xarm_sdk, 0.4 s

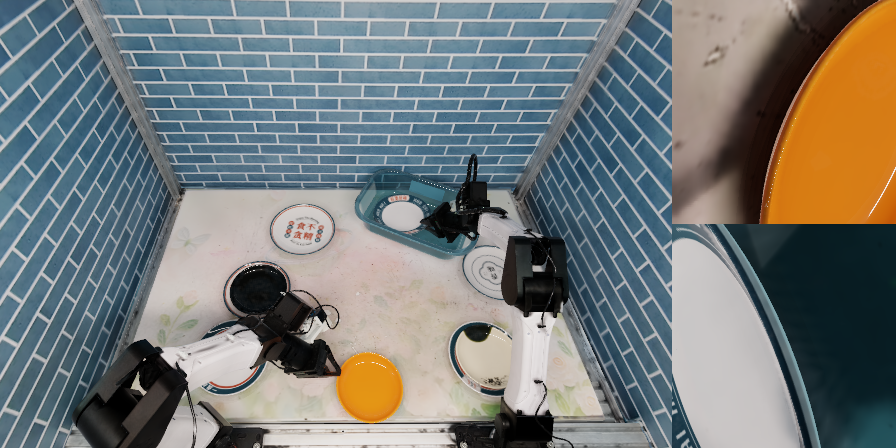R 571 -226 45, 50 52 -69, -45 -52 -72, 16. L 140 62 49, -14 -68 -72, -15 -70 70, 31. Camera -121 60 890, 63 -1 -77, -1 -100 1
right.set_servo_cartesian([571.4, -226.3, 45.3, -133.9, -1.6, -42.5])
right.set_gripper_position(149)
left.set_servo_cartesian([139.9, 62.3, 48.9, 135.9, -0.3, -12.0])
left.set_gripper_position(289)

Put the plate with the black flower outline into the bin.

right.set_servo_cartesian([555.3, -241.1, 54.1, -134.0, -1.5, -42.6])
left.set_servo_cartesian([139.9, 62.3, 48.9, 135.9, -0.3, -11.9])
left.set_gripper_position(298)
